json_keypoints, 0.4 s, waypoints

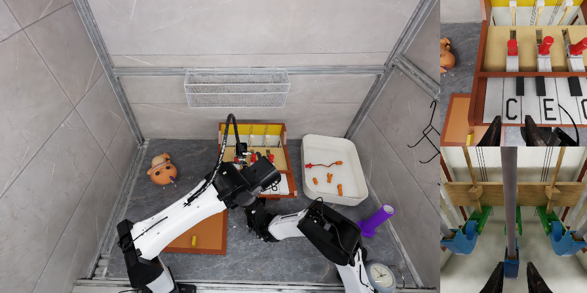R 407 19 79, 98 4 -21, 5 -100 0, 27. L 283 78 308, 70 5 -72, 4 -100 -2, 27. Camera -102 92 877, 67 7 -73, 8 -100 -2
{"right": {"points": [290.1, 13.5, 104.7, 406.2, 42.2, 79.2, 408.3, -4.6, 79.3]}, "left": {"points": [199.8, 72.4, 394.1, 284.4, 54.3, 307.6, 282.3, 101.3, 308.5]}}

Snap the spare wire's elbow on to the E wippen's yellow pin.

{"right": {"points": [294.4, 16.5, 103.1, 410.5, 45.2, 77.2, 412.7, -2.5, 78.0]}, "left": {"points": [199.8, 72.5, 394.1, 284.4, 54.6, 307.6, 282.3, 101.5, 308.6]}}
